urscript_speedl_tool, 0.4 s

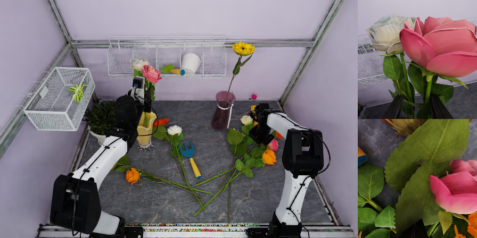R 405 860 559, 16 98 11, 62 -1 -79, 3. L -141 542 609, 16 0 99, 98 14 -16, 34. Camera 889, 0 77 64, 100 0 0

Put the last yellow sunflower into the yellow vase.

speedl(in_tool([0.003, 0.000, -0.030, 0.02, 0.07, -0.01]), a=5) # right
rq_move(255) # right
speedl(in_tool([0.003, 0.021, -0.008, 0.00, 0.00, 0.00]), a=5) # left
rq_move(118) # left
